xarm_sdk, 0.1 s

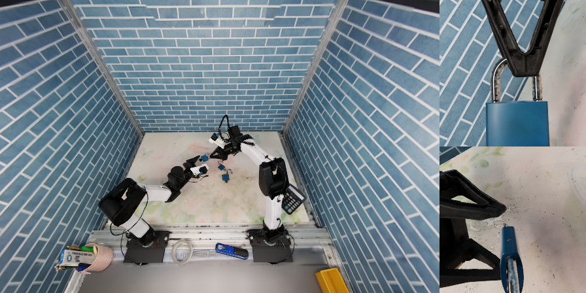R 380 -17 197, -5 86 -50, 91 -17 -39, 5. L 362 50 174, 83 -56 -10, -39 -45 -80, 57. Camera -139 -59 903, 64 0 -77, -1 -100 -1
right.set_servo_cartesian([379.7, -16.6, 197.1, -142.4, -50.8, 48.4])
right.set_gripper_position(48)
left.set_servo_cartesian([361.9, 50.2, 174.3, -96.8, -35.9, -119.9])
left.set_gripper_position(524)

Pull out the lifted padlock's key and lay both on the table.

right.set_servo_cartesian([376.2, -15.8, 203.0, -141.4, -51.6, 48.2])
right.set_gripper_position(0)
left.set_servo_cartesian([363.9, 60.1, 168.7, -96.4, -35.9, -120.0])
left.set_gripper_position(531)
